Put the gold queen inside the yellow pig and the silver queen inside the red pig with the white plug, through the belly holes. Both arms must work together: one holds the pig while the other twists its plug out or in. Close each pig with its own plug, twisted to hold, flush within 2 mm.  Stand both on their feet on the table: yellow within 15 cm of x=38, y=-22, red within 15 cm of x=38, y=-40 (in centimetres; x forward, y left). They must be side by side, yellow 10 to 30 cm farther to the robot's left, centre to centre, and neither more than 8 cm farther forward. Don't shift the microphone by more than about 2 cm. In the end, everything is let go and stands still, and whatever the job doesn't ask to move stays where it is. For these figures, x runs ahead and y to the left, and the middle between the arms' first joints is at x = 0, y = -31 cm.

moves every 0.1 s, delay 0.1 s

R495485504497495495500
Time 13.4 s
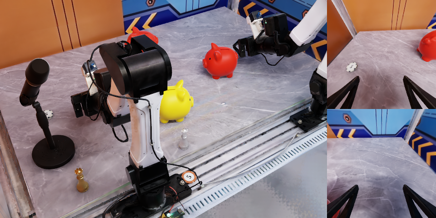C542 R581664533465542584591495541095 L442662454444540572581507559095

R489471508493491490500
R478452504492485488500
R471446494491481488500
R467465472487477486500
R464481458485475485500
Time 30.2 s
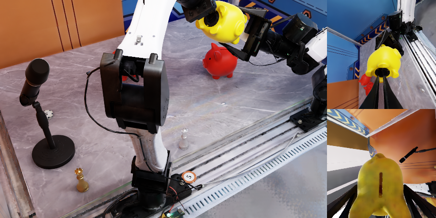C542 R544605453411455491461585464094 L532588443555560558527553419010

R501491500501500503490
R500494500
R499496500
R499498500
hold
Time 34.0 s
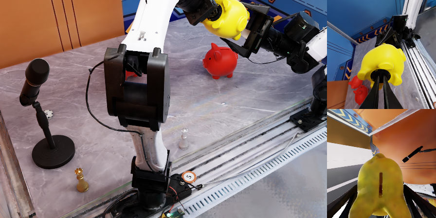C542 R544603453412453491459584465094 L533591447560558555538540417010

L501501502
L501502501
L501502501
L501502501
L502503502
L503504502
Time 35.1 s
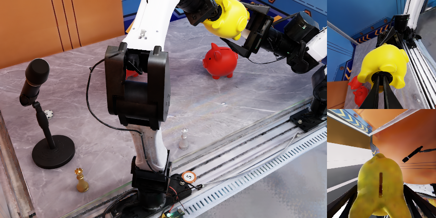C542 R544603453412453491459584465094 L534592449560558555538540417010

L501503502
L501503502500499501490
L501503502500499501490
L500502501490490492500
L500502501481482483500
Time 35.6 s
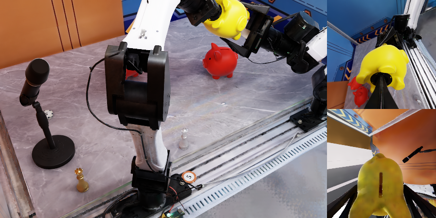C542 R544603453412453491459584465094 L534593449560558556540538417001

L500502501473475476500
L500502500469471472499
L500502500467469470499
L500502500466468469499
L500502500466468469499
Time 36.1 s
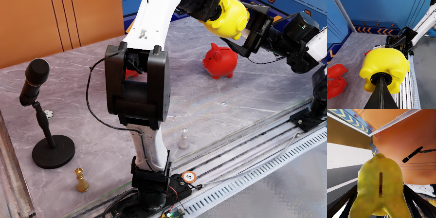C542 R544603453412453491459584465094 L534593450560558556572492431001

L500501500466468469499
L500501500471473474499
L500501500476478478499
L500501500485486486499
L500501500491492492499
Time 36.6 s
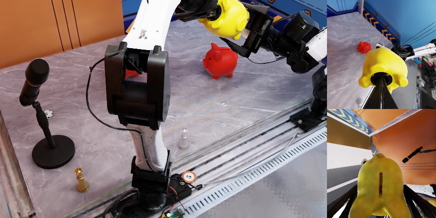C542 R544603454412454491459584465094 L533593450559558556580450466001

L500501500495496496499
L500501500497498498499
hold
hold
hold
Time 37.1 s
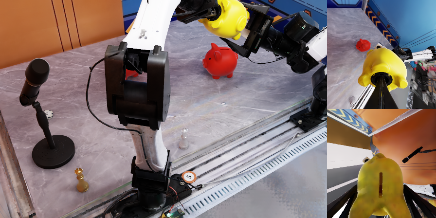C542 R544603454412454491459584465094 L533593450559558556579447470001

L499500499
L497499497
L496497496
L495496494
L495494492
L493493491
L492492491
L491491491
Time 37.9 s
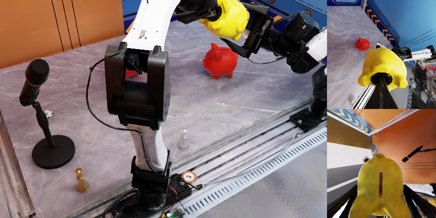C542 R544603452412454489460585465094 L533593448561558554578446470001

R500500502 L489489492
R500500503 L488489492
R500500503 L487488492502499502499
R500501503 L486487491503498502499
L489489491503499502499
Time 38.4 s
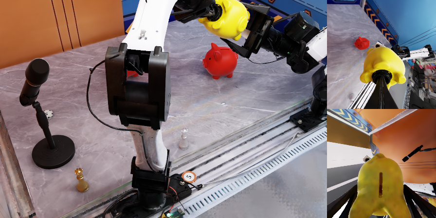C542 R545602452413452489458584465094 L531592447561559553578445471001

R499503502 L492491492503500502499
R498504502 L494490492503500502499
R498504502 L495489493504500501499
R498504501 L495488494504500501499
R498504502 L495489494504500501499
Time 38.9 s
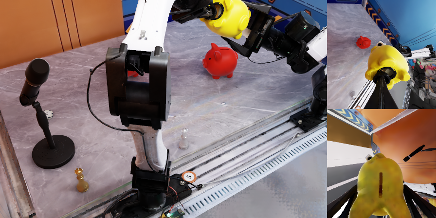C542 R545602452413452489458584465094 L530592447560560553579446472001

R498504501 L496489494504500501499
R498503501 L498493495503500501499
R499502501 L499497497
hold
hold
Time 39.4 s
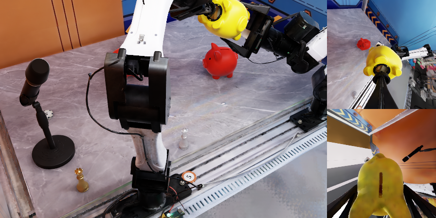C542 R544603453412453490459584465094 L529589445560558555579447470001

hold
hold
L490498490500499502499
L481495479500498504499
L474506475499496508499
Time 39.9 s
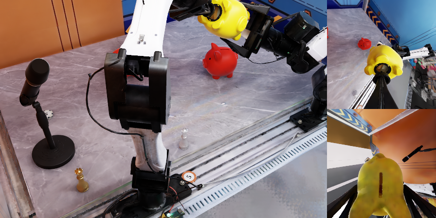C542 R544603453412453490459584465094 L526589444558560556581449471001

L474519473499495511499
L477531477497495513499
L478545489492494514499
L478549499490494514499
L479550505489494514499
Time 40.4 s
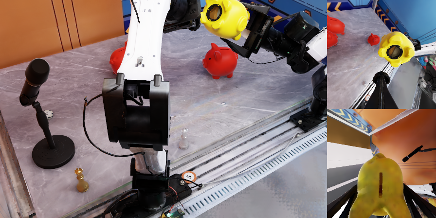C542 R544603453412453490459584465094 L518597436545568558589460477001

L480550507488495513499
L481549508488496513499
L482551510487496512499
L483552510486497512499
L484551511486497512499
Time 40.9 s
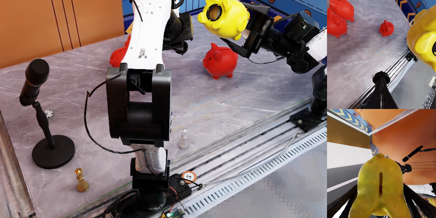C542 R544603453412453490459584465094 L511615438531582548595472487001

L484549512487497511499
L484549511487498511499
L485550509487499510499
L485550507487499510499
L485551505486499510499
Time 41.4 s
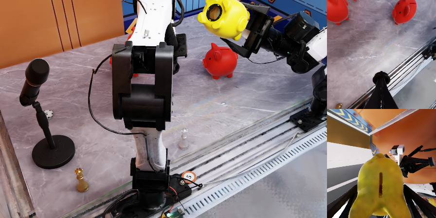C542 R544603453412453490459584465094 L507632441519593532598482492001

L486551503486499510499
L486550502486500509499
L486550498485500509499
L486551495485500509499
L486551492485500509499
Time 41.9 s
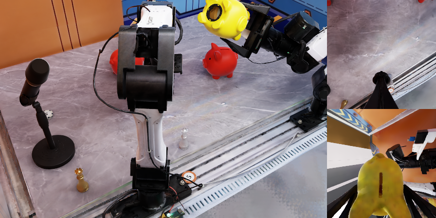C542 R544603453412453490459584465094 L503650443509598516599492494001

L487549491486501508499
L489543491488501506499
L491537492490500505499
L492529492491500504499
L494526492493499503499
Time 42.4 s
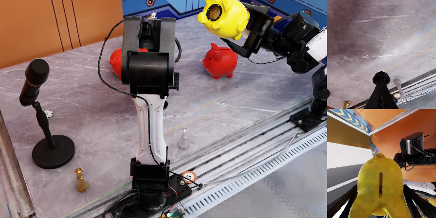C542 R544603453412453490459584465094 L500664442502600504600498492001

L495524492494499502499
L496523491495499502499
L496521491495499502499
L497520491495499502499
L497519491495499501499
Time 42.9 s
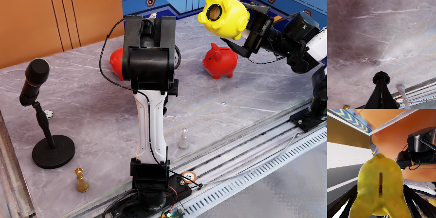C542 R544603453412453490459584465094 L499669442501600503600499492001

L497520490495499501499
L497519490495499501499
L497516490495499501499
L498513490495499501499
L498511489494499501499
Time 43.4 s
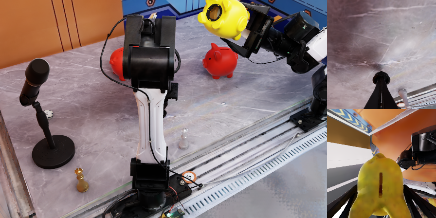C542 R544603453412453490459584465094 L499672443501600504600499492001

L497511488494499501499
L497511488494499501499
L497510488494499501499
L498508489495499501499
L498505492496499501499
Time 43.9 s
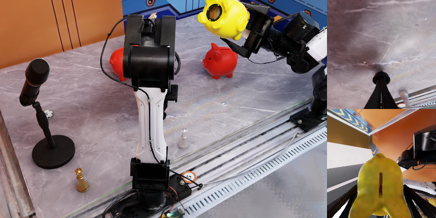C542 R544603453412453490459584465094 L499674441500600501600500492001

L499502495
L499501496
L500500497
L500500498
hold
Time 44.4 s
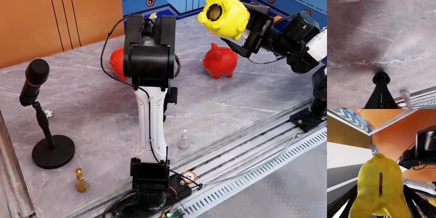C542 R544603453412453490459584465094 L498675440500600499600500492001

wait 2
L500502500
L500504500
L500506500
L500507501
L500508503
L501508505
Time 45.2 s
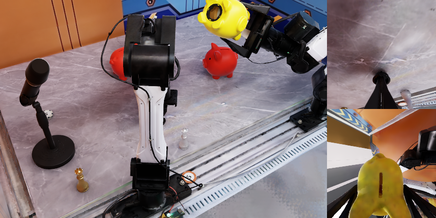C542 R544603453412453490459584465094 L498676438500600496600500493001

L501508506
L501507506
L501507506503500500499
L500500500500500500499
L500500500
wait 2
L500500501501500500514
L500500501501500500508
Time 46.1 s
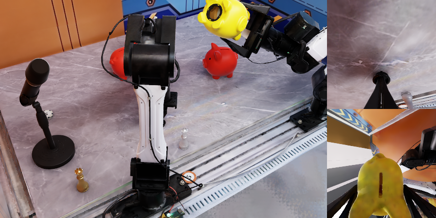C542 R544603453412453490459584465094 L498678438500600496600500493003

L500499501501500500505
L500498501
L499487501
L499475501
L491460497504497500532
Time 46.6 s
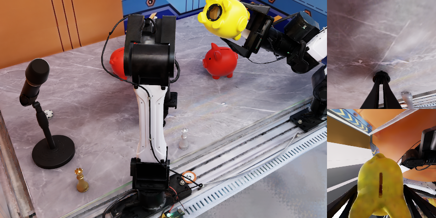C542 R544603453412453490459584465094 L498677437499600494600500493008

L484448495508495500532
L474440484512492500517
L469439476513491501500
L467443465513492501500
L468449458512493502500
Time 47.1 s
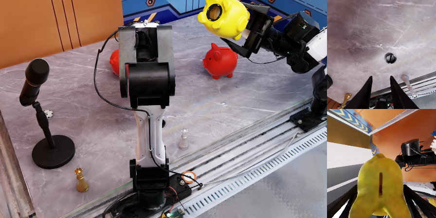C542 R544603453412453490459584465094 L487656432499600510600500508039

L474461456509495503500
L481472456507497503500
L486479459505498503500
L491486471503500502500
L493488471504501503500
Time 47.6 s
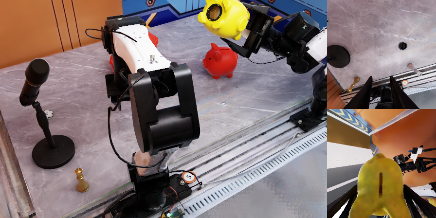C542 R544603453412453490459584465094 L477643416493598520598503521039

L493489468505500504500
L491487462508499506500
L495489472506501505500
L498494471504502506500
L499497469503502507500
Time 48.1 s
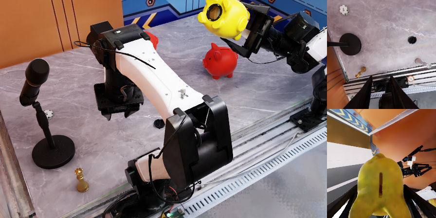C542 R544603453412453490459584465094 L472639401483595525595509529039

L496499461504499509500
L499497472504502507500
L497502475501503507500
L494508477498504506500
L488511470497500507500
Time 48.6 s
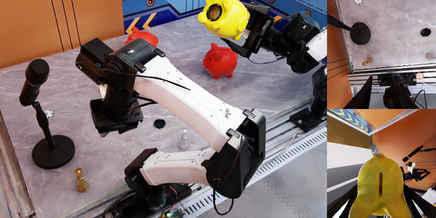C542 R544603453412453490459584465094 L469640387473594522590517541039

L492505482499504507500
L485505491501506502500
L476508496503506497500
L468511493504500495500
L464513497506499495500
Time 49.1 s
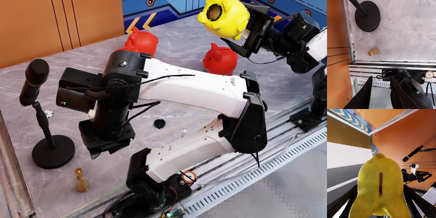C542 R544603453412453490459584465094 L463646377478596515585512551039

L465511501508499497500
L468509503508498499500
L474505503507499501500
L480505506506500504500
L484504508506501505500
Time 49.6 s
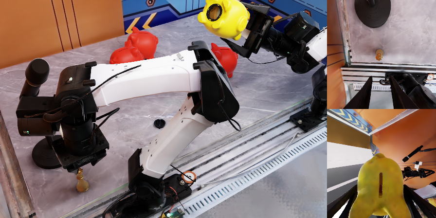C542 R544603453412453490459584465094 L454652375488598517583500556039

L487506509506501504500
L488506508505501503500
L489506508505500504500
L489505508505500504500
L490505509505500504500
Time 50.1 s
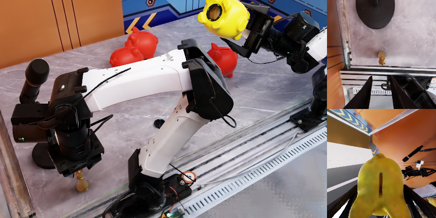C542 R544603453412453490459584465094 L452656375489598519583499556039

L490504509505500503500
L491501508505500504500
L492499508505501504500
L494497508504501504500
L495497508504501504500
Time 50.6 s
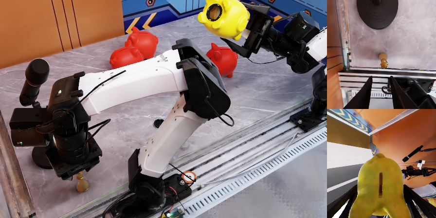C542 R544603453412453490459584465094 L450657375488597519582499557039

L495497508504501504500
L495497507504501504500
L496497507504501503500
L497497505503501503500
L499498503
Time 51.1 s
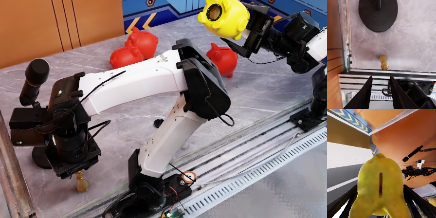C542 R544603453412453490459584465094 L449657376486597522582499557039

L500499502
hold
hold
hold
L500505504
L500509508
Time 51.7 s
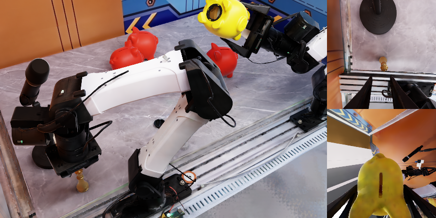C542 R544603453412453490459584465094 L449657377485596523583499556039

L499509508
L497508505
L495507503
L496508502
L497506501
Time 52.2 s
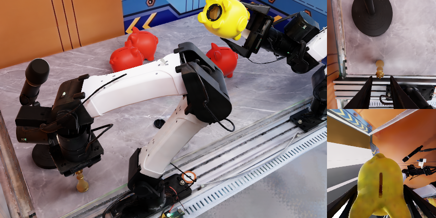C542 R544603453412453490459584465094 L450661381487596524583497555039

L496506500
L496507499
L496508499
L497506498
L496503497
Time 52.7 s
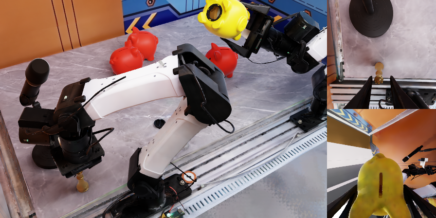C542 R544603453412453490459584465094 L450663382486596525583498556039

L497502497
L498502497
L499502497
L499502497
L499502497
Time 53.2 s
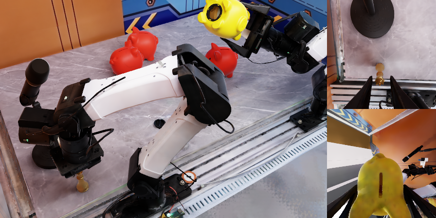C542 R544603453412453490459584465094 L449663382486596524583498556039

L499502497
L500501498
hold
hold
hold
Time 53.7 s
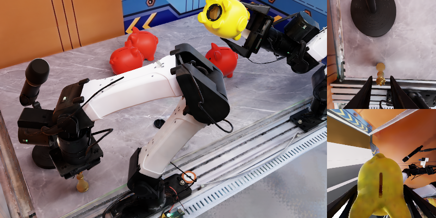C542 R544603453412453490459584465094 L449663381486596523582499557039

hold
L500500500500500500470
L500500500500500500470
L500500500500500500483
L500500500500500500492
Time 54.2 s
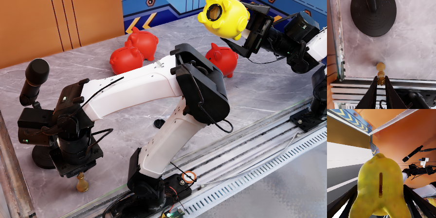C542 R544603453412453490459584465094 L449664381486596523582499557017

L500500500500500500492
L500500500500500500492
L501485501
L503471501501500500490
L517459510507498504490
L534455518514497508490
L547465526519497508490
